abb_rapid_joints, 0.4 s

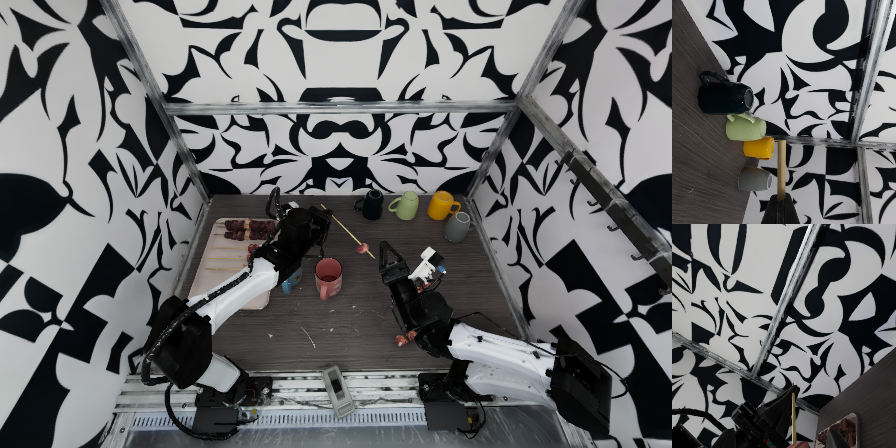R joints 55 60 24 51 37 55, 268 -102 306, 94 28 21, 31 -37 -88, 52. L joints -34 86 64 9 -7 -86, 412 44 279, 85 -46 -26, 18 -21 96, 3. Camera -128 41 909, 62 -2 -78, -2 -100 1
T_ROB_R: MoveAbsJ [54.7,59.9,23.8,51.0,37.3,54.6], vmax, fine, tool0;
T_ROB_R: g_MoveTo 52.1;
T_ROB_L: MoveAbsJ [-34.1,86.4,63.7,9.0,-6.9,-85.8], vmax, fine, tool0;
T_ROB_L: g_MoveTo 2.8;

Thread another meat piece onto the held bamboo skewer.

T_ROB_R: MoveAbsJ [46.3,44.9,18.9,24.6,26.4,57.7], vmax, fine, tool0;
T_ROB_R: g_MoveTo 51.8;
T_ROB_L: MoveAbsJ [-32.9,86.4,63.8,8.9,-7.1,-85.8], vmax, fine, tool0;
T_ROB_L: g_MoveTo 0.0;
